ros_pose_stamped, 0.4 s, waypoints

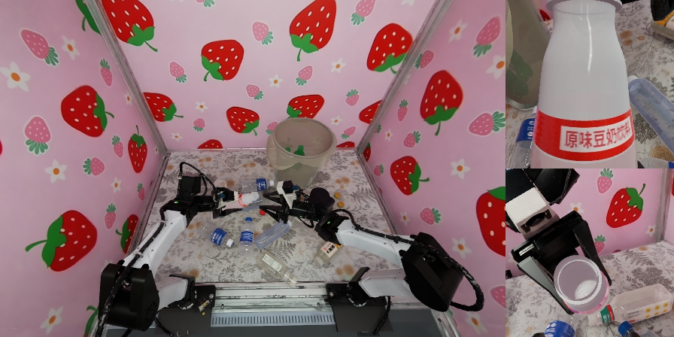R 249 19 256, 29 95 -6, 95 -30 -11, 51. L 272 121 217, 26 -88 -40, -93 -12 -34, 52. Camera -118 62 883, 64 0 -77, -1 -100 -1
right_pose: {position: {x: 0.2488, y: 0.0188, z: 0.2561}, orientation: {x: -0.608, y: -0.400, z: -0.527, w: 0.438}}
right_gripper: {position: 0.0506}
left_pose: {position: {x: 0.2717, y: 0.1212, z: 0.2175}, orientation: {x: 0.562, y: -0.618, z: 0.495, w: 0.238}}
left_gripper: {position: 0.0522}

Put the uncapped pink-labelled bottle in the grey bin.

right_pose: {position: {x: 0.2507, y: 0.0396, z: 0.2912}, orientation: {x: -0.550, y: -0.411, z: -0.576, w: 0.443}}
right_gripper: {position: 0.0515}
left_pose: {position: {x: 0.2717, y: 0.1212, z: 0.2175}, orientation: {x: 0.562, y: -0.619, z: 0.495, w: 0.237}}
left_gripper: {position: 0.0421}
